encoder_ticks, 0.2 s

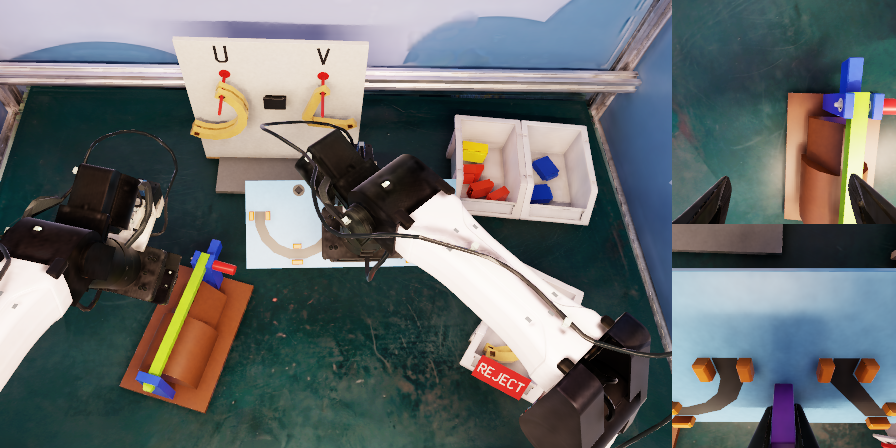R joints 40 109 105 -70 12 37, 342 -63 178, 32 1 -95, 1 -100 0, 12. L joints -12 84 67 -52 -2 3, 316 239 138, 34 -2 -94, -25 -97 -7, 85. Camera -2 -3 859, 48 -4 -88, -2 -100 3
2503,3291,3244,1257,2179,2472,12,1910,3000,2806,1451,2022,2085,85

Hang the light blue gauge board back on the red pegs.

2548,3260,3189,1421,2324,2488,0,1908,2988,2807,1447,2026,2088,85
